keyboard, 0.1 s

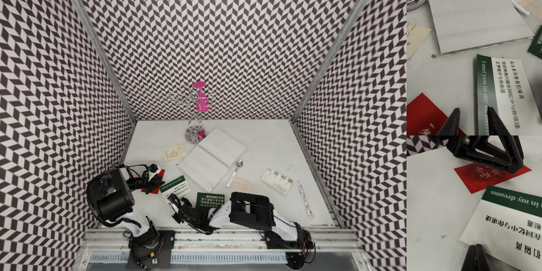R -172 869 260, -75 42 52, 58 2 82, 0. L -233 830 368, 76 55 35, 49 -11 -87, 32. Camera 881, -1 78 63, 100 1 0

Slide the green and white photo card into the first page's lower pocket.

R> a1 r1 j1 L> d1 f3 s1 x1
